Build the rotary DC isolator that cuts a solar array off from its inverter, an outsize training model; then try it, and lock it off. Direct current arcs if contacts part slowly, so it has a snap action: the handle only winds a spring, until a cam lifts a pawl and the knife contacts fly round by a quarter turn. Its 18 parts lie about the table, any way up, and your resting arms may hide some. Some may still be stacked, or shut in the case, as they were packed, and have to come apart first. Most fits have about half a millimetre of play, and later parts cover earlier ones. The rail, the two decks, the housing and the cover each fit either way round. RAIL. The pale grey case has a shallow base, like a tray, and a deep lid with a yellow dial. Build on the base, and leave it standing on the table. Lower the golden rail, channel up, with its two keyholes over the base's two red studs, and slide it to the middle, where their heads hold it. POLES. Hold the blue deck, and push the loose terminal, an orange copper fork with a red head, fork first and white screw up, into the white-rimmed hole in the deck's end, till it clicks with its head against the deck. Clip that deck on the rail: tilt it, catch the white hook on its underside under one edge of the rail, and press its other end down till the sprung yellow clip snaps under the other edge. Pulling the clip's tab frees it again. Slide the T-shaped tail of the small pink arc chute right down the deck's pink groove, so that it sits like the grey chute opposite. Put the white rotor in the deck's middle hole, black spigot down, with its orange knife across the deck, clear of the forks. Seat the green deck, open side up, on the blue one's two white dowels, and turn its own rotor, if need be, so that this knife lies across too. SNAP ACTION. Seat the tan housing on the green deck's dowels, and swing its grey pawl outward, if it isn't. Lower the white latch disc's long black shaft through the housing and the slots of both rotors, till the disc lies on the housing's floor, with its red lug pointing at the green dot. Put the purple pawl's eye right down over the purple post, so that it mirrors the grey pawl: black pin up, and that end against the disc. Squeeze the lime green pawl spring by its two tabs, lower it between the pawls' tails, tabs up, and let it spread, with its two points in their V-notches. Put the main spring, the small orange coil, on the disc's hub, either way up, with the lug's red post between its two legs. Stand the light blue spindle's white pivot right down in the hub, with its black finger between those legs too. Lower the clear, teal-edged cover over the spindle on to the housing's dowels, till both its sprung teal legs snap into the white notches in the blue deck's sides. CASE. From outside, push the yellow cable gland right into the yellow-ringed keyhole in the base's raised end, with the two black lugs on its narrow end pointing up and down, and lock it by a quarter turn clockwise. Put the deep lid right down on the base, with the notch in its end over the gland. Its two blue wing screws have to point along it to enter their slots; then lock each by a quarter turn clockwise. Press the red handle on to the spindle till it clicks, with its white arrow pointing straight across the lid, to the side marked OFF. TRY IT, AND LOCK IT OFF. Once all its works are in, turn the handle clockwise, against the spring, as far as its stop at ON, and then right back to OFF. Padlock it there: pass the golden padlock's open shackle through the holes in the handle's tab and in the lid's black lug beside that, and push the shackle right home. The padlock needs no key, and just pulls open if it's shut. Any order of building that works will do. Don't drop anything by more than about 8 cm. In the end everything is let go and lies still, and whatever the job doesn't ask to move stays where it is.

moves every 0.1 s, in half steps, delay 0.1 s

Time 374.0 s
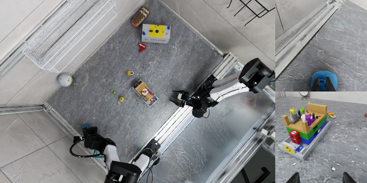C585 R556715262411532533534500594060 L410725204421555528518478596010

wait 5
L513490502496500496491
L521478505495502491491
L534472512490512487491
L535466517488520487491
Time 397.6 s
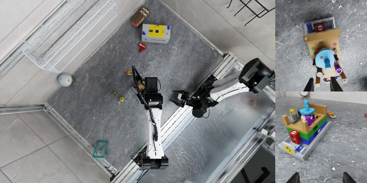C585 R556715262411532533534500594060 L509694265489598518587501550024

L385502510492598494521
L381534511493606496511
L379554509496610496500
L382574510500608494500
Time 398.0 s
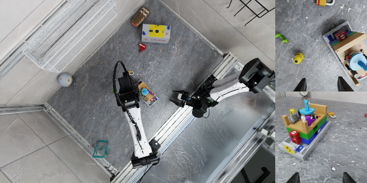C585 R556715262411532533534500594060 L487693266497598518599500514044

L388582513506604494500
L402588513510596496500
L412586515516586496500
L429572518518574496500
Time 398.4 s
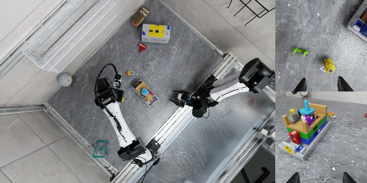C585 R556715262411532533534500594060 L467706265508598515596496472044

L437560521520562498500
L453544520518546499500
L467536518516536499500
L483524517511524497500
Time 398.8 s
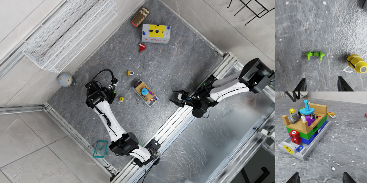C585 R556715262411532533534500594060 L457715265514597518585498448044

L491516517509516497500
L497512514507508496500
L500510511504506496500
L498512510504504496500
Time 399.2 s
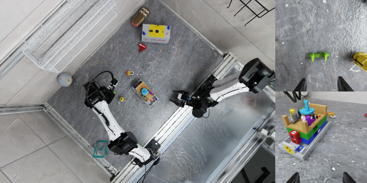C585 R556715262411532533534500594060 L456716266514597519581500442044

L500512508503502494500
L500512506
L498508504
hold
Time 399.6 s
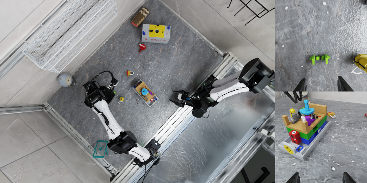C585 R556715262411532533534500594060 L456718267516597520580499441044

hold
hold
hold
hold
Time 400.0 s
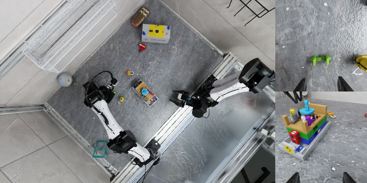C585 R556715262411532533534500594060 L455718267517596521581499441044

L504516504
L505530509501498501500
L505532509
L510540505
L510538505
L508532503
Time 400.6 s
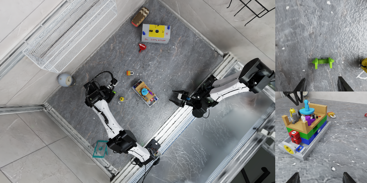C585 R556715262411532533534500594060 L455721268516596522581500441044

L510530502
L511528503
L513532502
L516534502
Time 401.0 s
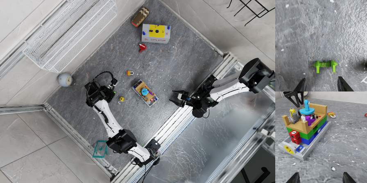C585 R556715262411532533534500594060 L455723268515596523581501441044

L514530503
L516532502494498497500
L517532500494498497500
L517530500494498497500
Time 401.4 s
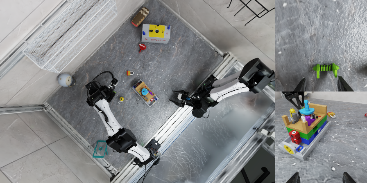C585 R556715262411532533534500594060 L455726269515596523581501441044

L516524499
L514520498
L516516496
L514516495
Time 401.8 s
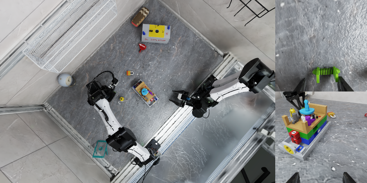C585 R556715262411532533534500594060 L455727269515596523581501441044

L514516495
L511512497
L506506500
L501504499
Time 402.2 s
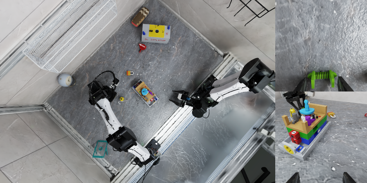C585 R556715262411532533534500594060 L457729269516596521581499442044

L499504496
L499504496
hold
hold
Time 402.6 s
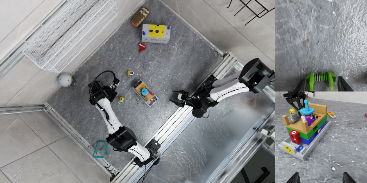C585 R556715262411532533534500594060 L457729269517596521581499442044

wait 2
L499500499499500501495
L499500499499500501495
L499500499500500500490
L499500499500500500490
L500500500500500500490
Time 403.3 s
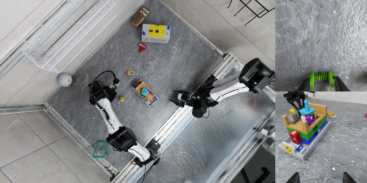C585 R556715262411532533534500594060 L457729269516596521581499442034

L500500500500500500490
L500500500500500500490
L500500500500500500490
L500500500500500500494
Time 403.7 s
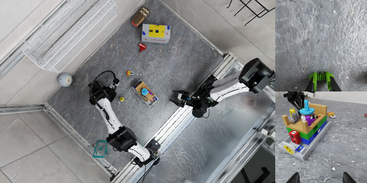C585 R556715262411532533534500594060 L457729269516596521581499442020

hold
hold
hold
L500500500500500500507
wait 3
L504474493497500497500
L509450486493500496500
L507424490496496498500
L500404500500494503500
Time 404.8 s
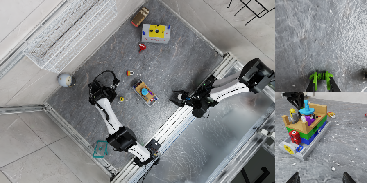C585 R556715262411532533534500594060 L458727268517597519581497442019

L507406493501486504500
L517406486500480506500
L546410467496468504500
L569408451493458504500
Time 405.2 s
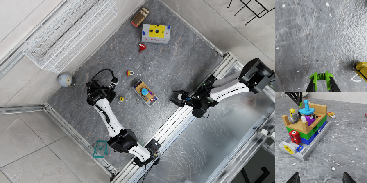C585 R556715262411532533534500594060 L458720267516597518585496448019

L592406435491446505500
L599404431493438507500
L599408431495428513500
L598414435498422516500
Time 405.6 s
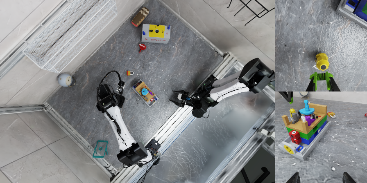C585 R556715262411532533534500594060 L474710256512599512595493469019

L600424449501416516500
L601432462505412514500
L597446486510412513500
L592456498511412512500
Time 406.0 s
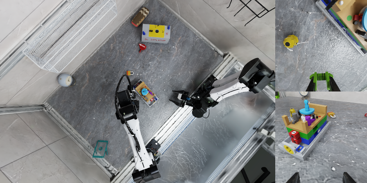C585 R556715262411532533534500594060 L493700248501599512600499502019

L584470522514414509500
L580480535515416507500
L572484547520422506500
L565488560522428506500
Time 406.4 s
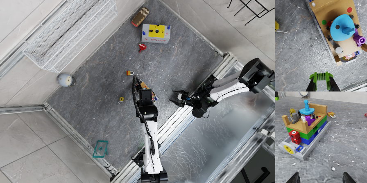C585 R556715262411532533534500594060 L511698250493599513593502535019

L552490564525440504500
L541490561525452504500
L521498546521464502500
L509506536518474502500
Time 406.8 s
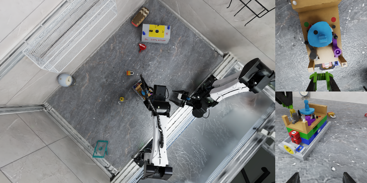C585 R556715262411532533534500594060 L521701256488598516582501557019

L499514523514484503500
L495522510507490504500
L496516504504494504500
L497504508504496504500
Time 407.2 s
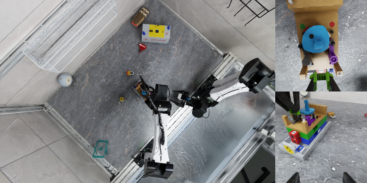C585 R556715262411532533534500594060 L522704258487597518577499564019

L498494510507498504500
L497492508507498504500
L497492506504500504500
L496494504504500504500
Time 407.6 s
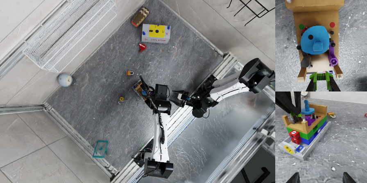C585 R556715262411532533534500594060 L522705259486597519576498564019

L496492504
L498494504
L499494501
L500494500
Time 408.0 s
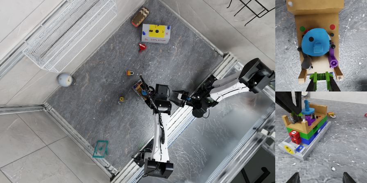C585 R556715262411532533534500594060 L522705259485597520576499564019

L500494500
L500496500
L500496500
L500496500
L500496500
L500496500
L500496500
L500496500
L501496499
L501498501
L501502501
L501508501
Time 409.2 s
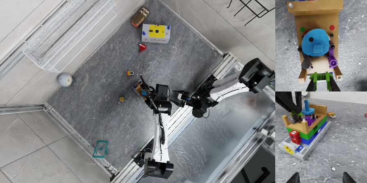C585 R556715262411532533534500594060 L522705259484597520577499564019

L501514501
L501518501
L501518501
L501520501
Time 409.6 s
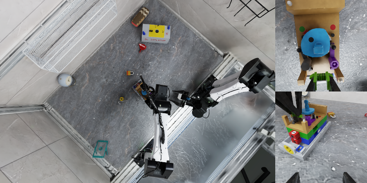C585 R556715262411532533534500594060 L522706259484597520577499564019

L500520500
L501516501
L500508503
L501504504
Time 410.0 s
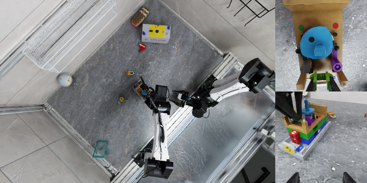C585 R556715262411532533534500594060 L522709259484597520577499564019

L500504503
L501504501
L500504500
L500504500
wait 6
L501506501
L501510501
L501514501
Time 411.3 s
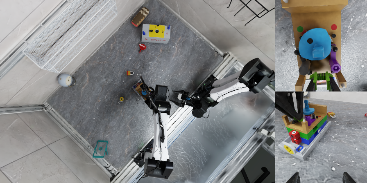C585 R556715262411532533534500594060 L522709259485597521576498564019

L503518500
L503520500
L501520501
L501520501
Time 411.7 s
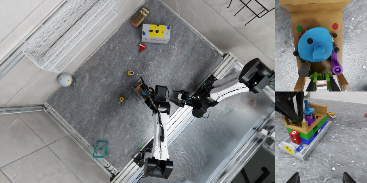C585 R556715262411532533534500594060 L522710259484597521577498564019

L501520501
L503518500
L503514500
L501510501
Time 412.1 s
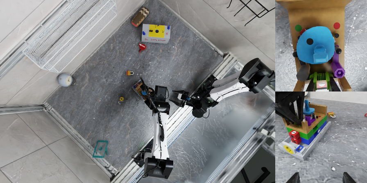C585 R556715262411532533534500594060 L522712259485597521577498564019

L501510501
L503510500
L503510500
L501510499
L501508499
L501504499
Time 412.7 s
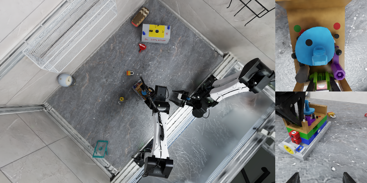C585 R556715262411532533534500594060 L522712259484597521577498564019

L501504499
L501504499
L501504499
L501504499
L501504499
L501504499
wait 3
L500502500
L500500500
L500500500500498500514
L499500499500498500513
L499496499500500500507
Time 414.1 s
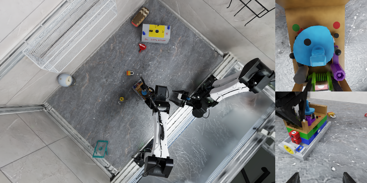C585 R556715262411532533534500594060 L522713259485597520577499564028

L497492500
L497492500
L497492500
L497492500
L497492500
L499494499
L499494499
L500494500
L499494499
L499494499
L497494500
L499494499
L500494500
L500494500
L499494499
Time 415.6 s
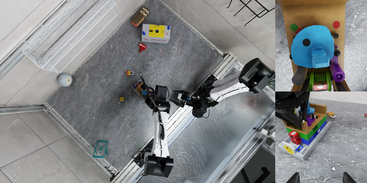C585 R556715262411532533534500594060 L522713259485597520577499564031

L499494501
L500496500
L500496503
L500496506
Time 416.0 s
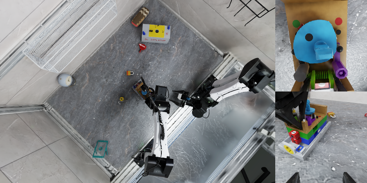C585 R556715262411532533534500594060 L522713258485597519577500564031

L500496508
L500488506
L500482503503500500500
L500476500500500500500
L500472497
L502466493
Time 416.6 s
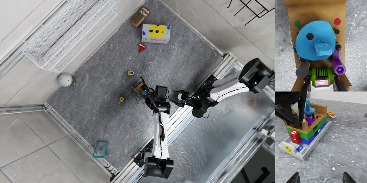C585 R556715262411532533534500594060 L522711258485597519577499564031

L503460489
L504446493
L506438497503498500500
L506456497
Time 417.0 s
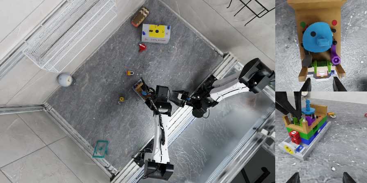C585 R556715262411532533534500594060 L522705258485597520577499564031

L506478492
L503496492
L503502494
hold
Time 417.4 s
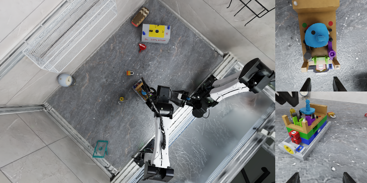C585 R556715262411532533534500594060 L523700257485597521577498564031

hold
hold
hold
hold
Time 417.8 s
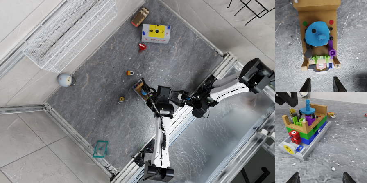C585 R556715262411532533534500594060 L523700257485597520577499564031

hold
hold
hold
hold
L477500475489508505540
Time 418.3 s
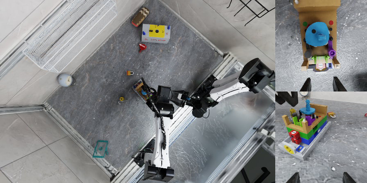C585 R556715262411532533534500594060 L523700257485597521576498565031

L453496451477514511540
L423488424468520516540
L399480405466524519525
L387474392461528517515
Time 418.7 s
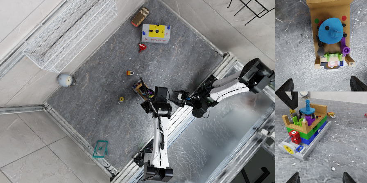C585 R556715262411532533534500594060 L517700252481597513579507561086

L386480379457534516500
L387492375452536510500
L389502371448538506500
L389508374446540501500
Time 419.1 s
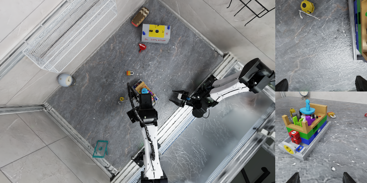C585 R556715262411532533534500594060 L498695237475597499584522550095

L390510375446540496500
L394514377447542490500
L396514378445542486500
L399520378447542482500
